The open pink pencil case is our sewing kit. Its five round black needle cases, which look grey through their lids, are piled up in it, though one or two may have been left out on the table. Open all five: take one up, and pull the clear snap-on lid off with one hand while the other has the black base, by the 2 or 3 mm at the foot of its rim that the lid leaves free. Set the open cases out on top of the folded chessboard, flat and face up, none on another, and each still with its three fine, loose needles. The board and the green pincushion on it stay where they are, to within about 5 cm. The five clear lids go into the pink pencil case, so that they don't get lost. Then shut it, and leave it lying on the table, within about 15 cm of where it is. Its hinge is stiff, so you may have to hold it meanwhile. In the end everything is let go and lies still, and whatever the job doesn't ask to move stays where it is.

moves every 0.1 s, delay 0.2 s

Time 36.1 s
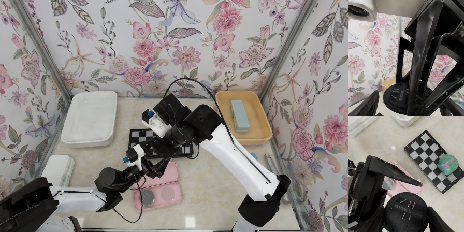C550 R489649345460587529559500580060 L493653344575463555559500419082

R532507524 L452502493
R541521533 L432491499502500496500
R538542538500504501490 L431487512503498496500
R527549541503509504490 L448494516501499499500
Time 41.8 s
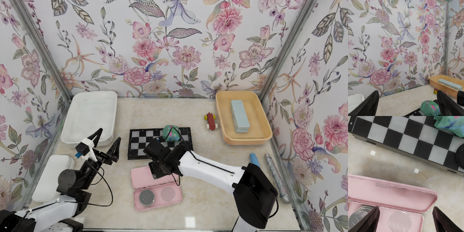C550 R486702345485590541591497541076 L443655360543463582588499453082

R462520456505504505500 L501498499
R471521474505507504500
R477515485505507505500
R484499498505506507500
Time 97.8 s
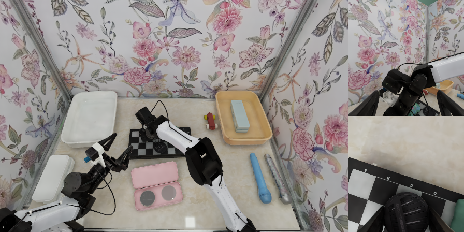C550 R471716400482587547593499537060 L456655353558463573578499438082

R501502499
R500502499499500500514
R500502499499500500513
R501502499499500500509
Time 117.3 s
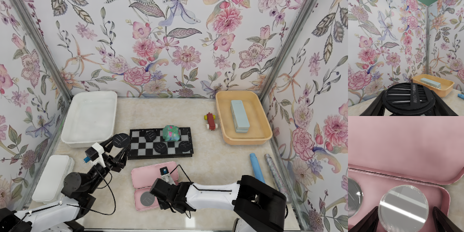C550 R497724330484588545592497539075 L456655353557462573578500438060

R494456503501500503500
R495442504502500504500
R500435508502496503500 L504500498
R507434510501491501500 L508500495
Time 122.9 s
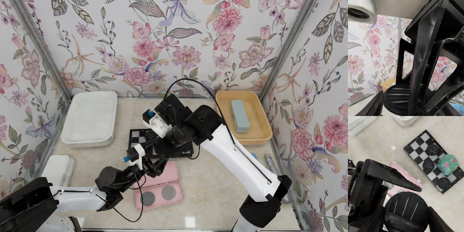C550 R490650345460587529559500581060 L494650345575463554558500419082

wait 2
R500496500 L500506500
R500492501 L499513499
R506491505 L490515495
R511494511 L479514489
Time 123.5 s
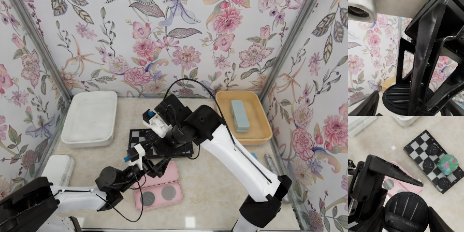C550 R490648344459586530559500581060 L494653345576464554558500419082

R526512523498500497490 L454506488
R538523535497500497490 L434496490502500497500
R526544540497500498490 L428488504503498495500
R505554539500499501490 L440493513502499497500
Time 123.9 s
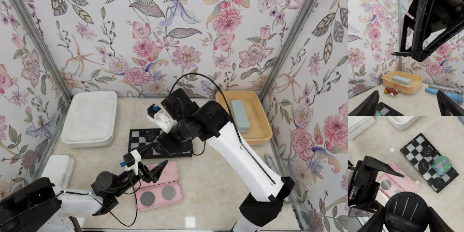C550 R499652352464588530563499578060 L478655344573463557561500421082

R471556537502500503490 L465505514498498501500
R449552540504503506490 L480510508497497502500
R437549546506506506490 L488507501498496501500
R435557547504510505490 L484506504498492501500
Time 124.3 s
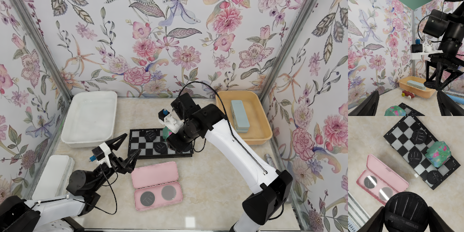C550 R497668360466589529564500577060 L465653350569461561566500425082

R438562547503512503490 L480506508498489501500
R441561547502514503490 L478506510498487501500
R449553542503513503490 L479507511498486501500
R456544538504512504490 L481508510498487502500
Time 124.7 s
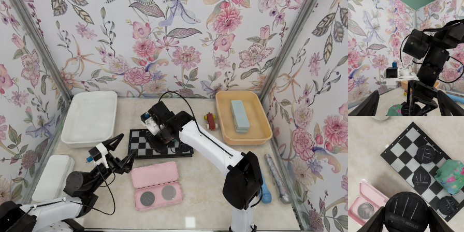C550 R476692372468590531569500572060 L461653351564460565571499430082

R470538528504509504490 L485507507498490502500
R479537522504506504490 L489507505498493502500
R488536515503504503490 L492507503498495502500
R494540510502503502490 L494508502498496502500
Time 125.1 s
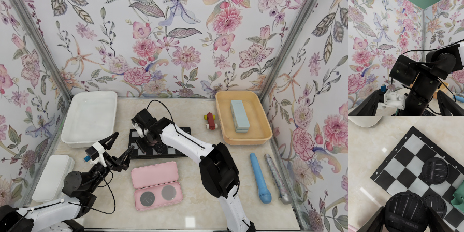C550 R467702379469588535574500567060 L458653352560460570576499435082

R497538506 L495507502499496502500
R497534505 L495506501499496501500
R497528505 L496505501499497501500
R498526505 L497503501
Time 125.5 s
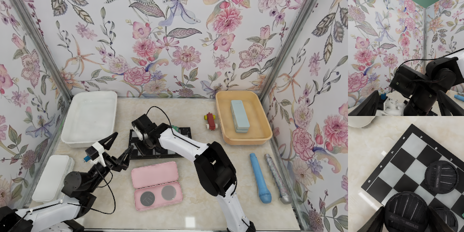C550 R467710380468587537575500566060 L457654353559462571577499436082

R499523503
R500521502
R500518502
R501517501
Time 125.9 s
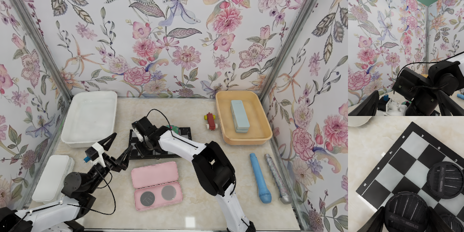C550 R466712381467586538575500566060 L456655353558462572578500438082

R501517501
R501516500
R502511500
R501504500
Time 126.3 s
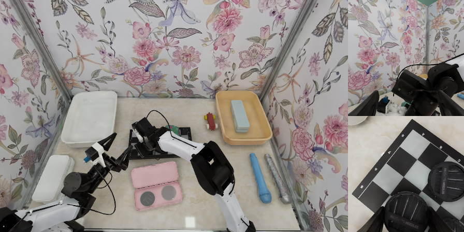C550 R466716381468587538575500566060 L456655353558462572578500438082

R501502500
R501502499
R501502499
R501502499
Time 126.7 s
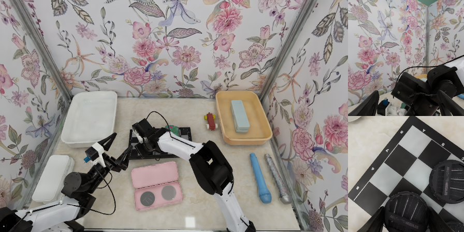C550 R466716381468587538576500565060 L456655353558463573578500438082

R501502499
R501502499
R501502499
R501502499
R501502499
R501502499
R501502499499500499514
R501502499499500499512
R501502499499500499509
R501502498
R501502498
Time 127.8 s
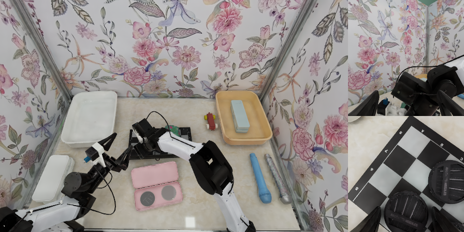C550 R466716382468587538576499565071 L456655353558462573578500438082

R501502498
R501492498 L493500503500497500500
R501481498 L486500507500494500500
R501467498 L474500513500490500500
R499452500 L466499517500487500500
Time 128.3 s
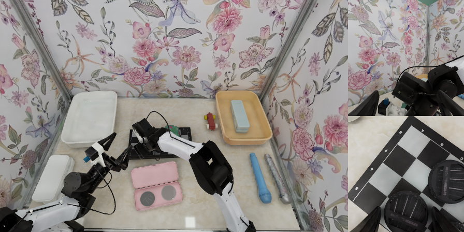C550 R467716381470588536576499565071 L453655355555463575581500441082

R496440500503500503500 L471498514500488500500
R496435498503500504500 L480498509500492500500
R500433478503503504505 L491499504500496500500
R503428460504506504505 L495499502
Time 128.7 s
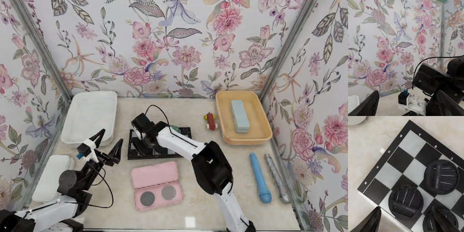C550 R466706380472590534576499565072 L444655360545462581587500451082

R507443438505511505500
R509457426506515506500
R513479423506518506500
R510490430507520507500
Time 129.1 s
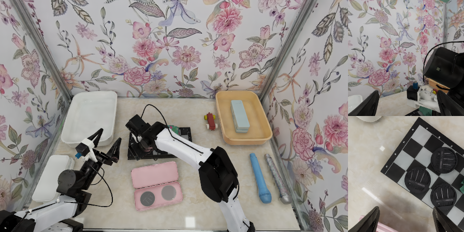C550 R469698357477591535580497561076 L444655360544462581588500452082

R507499438508522509500
R505502442509523511500
R502512459509519512500
R499522474508515513500
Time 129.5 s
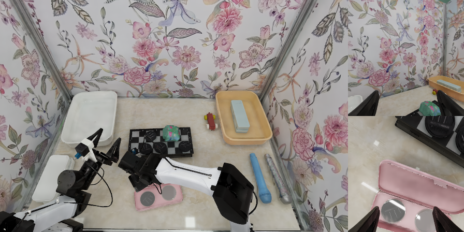C550 R474708331487592538586491550076 L444655360544462582588499452082

R495517493507511514500
R491507504507509514500
R485493509507506514500
R484487508506504512500
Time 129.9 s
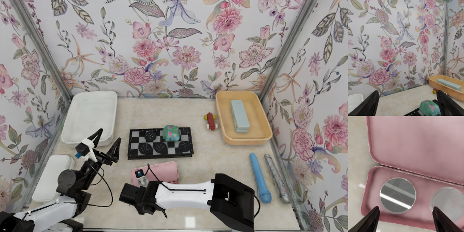C550 R477718324489591541590491543076 L443655360544463582588499453082

R487486507505503509500
R491487506505502507500
R492487506504502506500
R493488506504501506500
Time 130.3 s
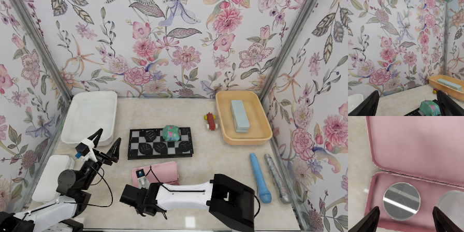C550 R475718325486589543591495540076 L443655360544463582588499453082

R494488505504501505500
R495489503503501504500
R497491502502500503500
R498492501
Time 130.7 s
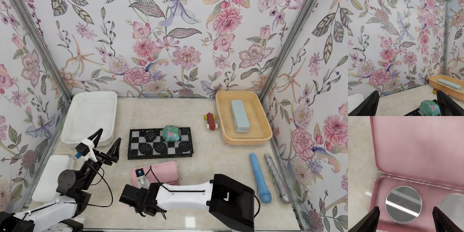C550 R474717326484588546592496539076 L443655360544463582588499453082

R499493501
R500495500
hold
hold
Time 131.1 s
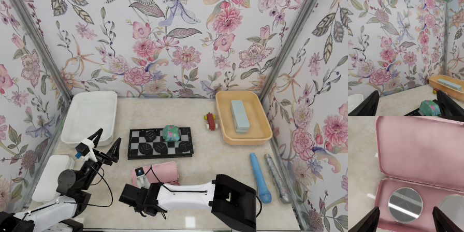C550 R473715326481586547592499539076 L443655360544463582588499453082

R502502500
R501502500
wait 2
R500509500
R500517499
R500523499
R499527499
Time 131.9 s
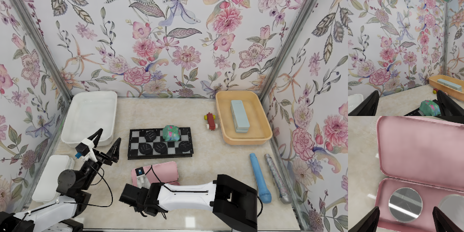C550 R473716326481586547592499539076 L443655360544463582588499453082

R497526500
R497524500
R497517500
R497512500
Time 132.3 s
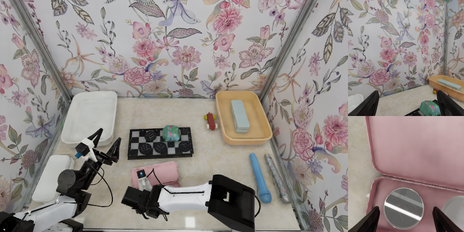C550 R474721326481586547592499539076 L443655360544463582588499453082

R498510500
R499511499
R500511499
R501511499
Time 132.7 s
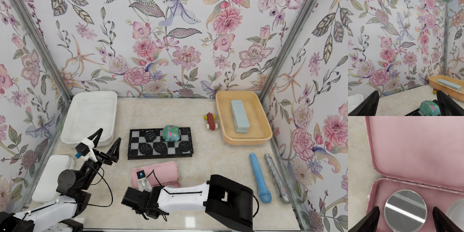C550 R473722326480586547592500539076 L443655360544463582588499453082

R501509499
R500505499
R499502499
hold
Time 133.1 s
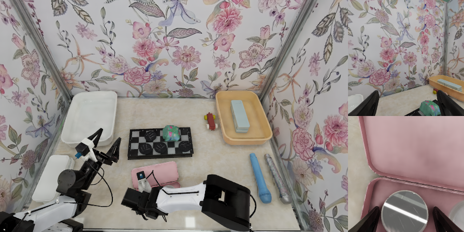C550 R473724326482587547592498539076 L443655360544463582588499453082

hold
hold
R500501499499500500473
R500501499500500500473
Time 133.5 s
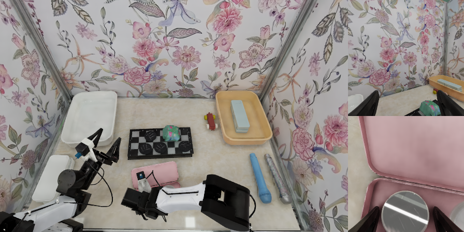C550 R473724326481586547592499539069 L443655360544463582588499453082

R501501499499500500485
R501501499499500500487
R501501499499500500487
R501500499499500500487
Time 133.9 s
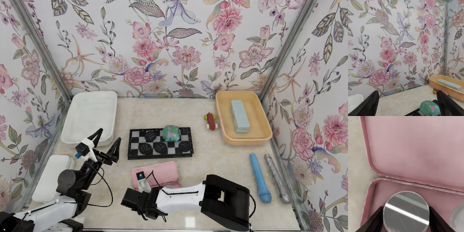C550 R473724326481586547592499539062 L443655360544463582588499453082

R501488499
R501477499
R502460500
R501443502
R507428509501496504490 L508500496500502500500
R516421515501491504490 L516500492500504500500
R534420524500484502490 L527500485500505500500
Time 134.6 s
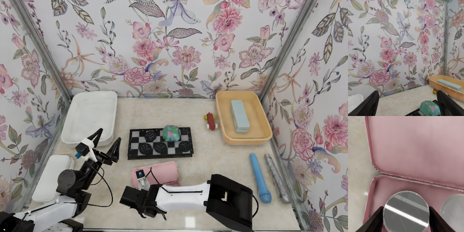C550 R474712326481587545591498542062 L444655359545462581588499452082

R545419532500479500490 L534502481500506500500
R550418533500474500490 L536504481499505501500
R550418530500470500490 L533507483498503501500
R547419526500467500490 L531507485498503501500
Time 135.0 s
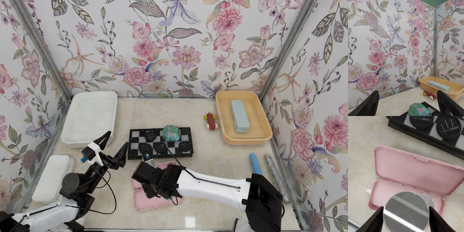C550 R488689338474587542585499553062 L457653351553460575581500442082

R546421522500465500490 L530507486498503502500
R528421516500469500490 L540505481499512501500
R511421509499473500490 L551502474499522501500
R481443491497480499490 L561502485500523501500
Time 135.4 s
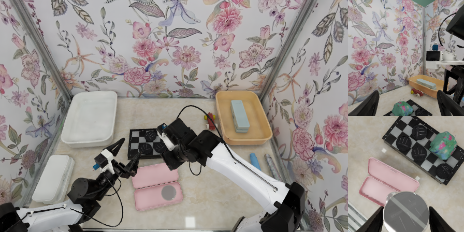C550 R501666351466586538573498568062 L468654346560462570576500435082

R467468476495486498490 L567501496500521500500
R472493466494492497490 L556501505500514499500
R479499470495496498490 L540500505500509499500
R494496484 L519498500500505498500
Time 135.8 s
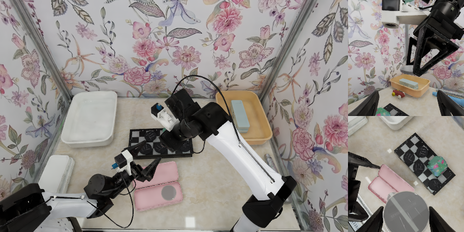C550 R491651349460586531558498581062 L489656345574464557562501421082

R500492495500504502490 L509500498499503498500
R502490500501504503490 L505504497
R501490501502503503490 L504507498
R500490500502502503490 L503507499
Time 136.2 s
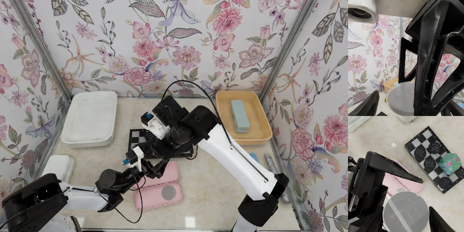C550 R489653345462588527558500582062 L492653345574461555560501420082

R500490500502501503490 L503508499
R500490500502501503490 L503507499
R500491500501500503490 L502506499
R500493499 L501504499
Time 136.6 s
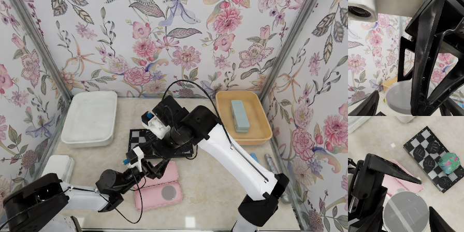C550 R489652345462588528559500581062 L493654345574461555559500419082

R501495499 L500503500
R502497499 L500502500
R502498499 L500502500
R502498499
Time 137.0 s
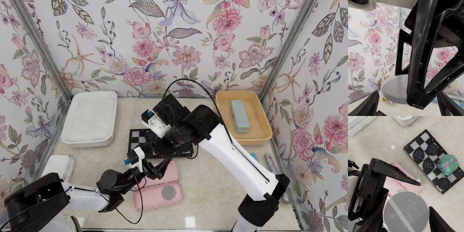C550 R489651345461587529559500581062 L493655345575462555559499419082

R501498500
R501498499
R501498499
R500498499
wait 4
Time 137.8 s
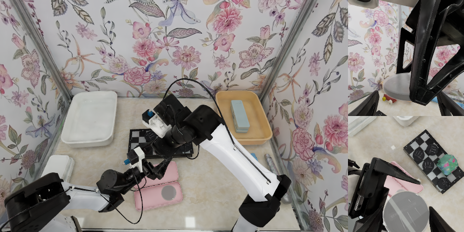C550 R489650344460587529559500581062 L493655345575462554559499419082

L500499500
L500495499
L501493499
L501490499499500499500
L500487499
L500486499
L500486500
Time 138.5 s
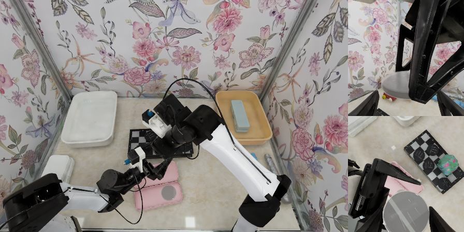C550 R489650344460587529559500581062 L494655344576464555558499419082

L500486500
L500486500
L500485500501499497500
L499485500501499497500
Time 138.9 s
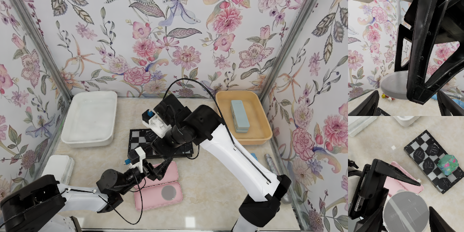C550 R489650344460587529559500581062 L494656344576465555558499419082

L499484500501499496500
L499486501501499497500
L499493501
hold
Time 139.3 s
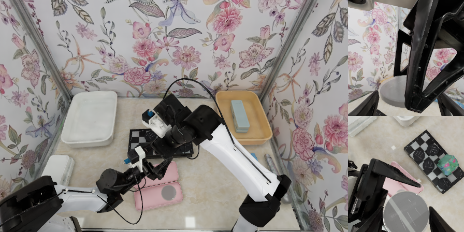C550 R489650344460587529559500581062 L494652344575463554558499419082

hold
hold
hold
hold
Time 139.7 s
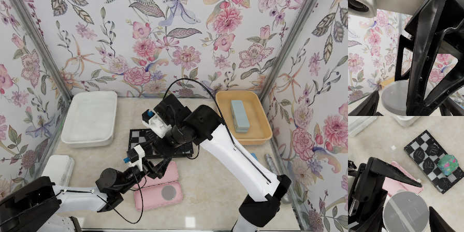C550 R489650344460587529559500581062 L494652344575463555559498419082

hold
L500500500500500500471
L500500500500500500471
L500500500500500500485
L500500499500500500494
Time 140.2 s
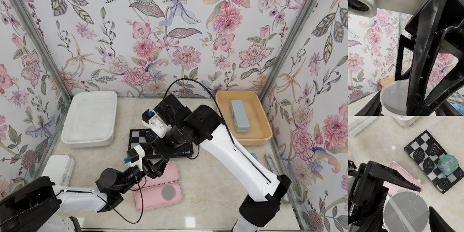C550 R489650344460587529559500581062 L494652344575463555559498419060

L500500499500500500493
L500500499500500500493
L500500500500501500504
hold
L500500500500500500490
hold
R500498501 L500503500500500500504
R500496501 L500506500
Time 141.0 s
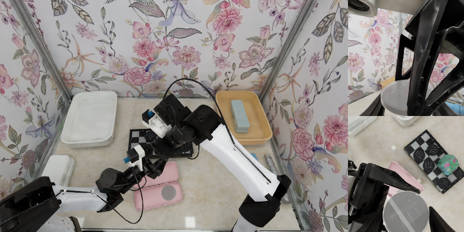C550 R489650344460587529559500581062 L494652344575463555559498419060

R501494501 L498508499
R502492502 L497512499500500500490
R507494505 L493515496
R512495508 L489517494500501502504
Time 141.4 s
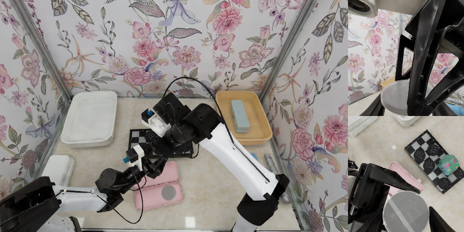C550 R488649344459587527558502581062 L493651344573460555559497420060

R528501517 L467517491500501504500
R544507528504502498490 L447512487501501503500
R539533517503503499490 L433500502503500500490
R524552500503502501490 L436499516502501500490
